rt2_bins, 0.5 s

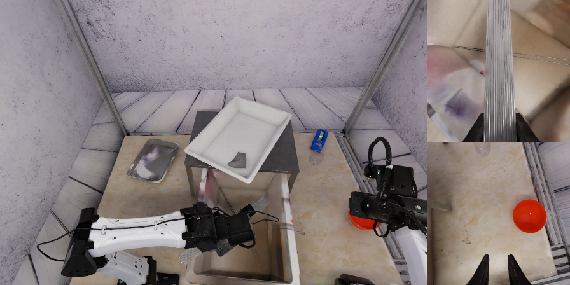R 220 -336 224, 51 -7 -86, -14 -99 0, 24. L 133 63 173, 45 -14 -88, -73 -62 -28, 29. Camera -150 43 883, 67 9 -74, 9 -100 -4

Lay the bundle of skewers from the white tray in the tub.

0 128 128 128 128 128 128 190 149 106 89 131 118 154 255
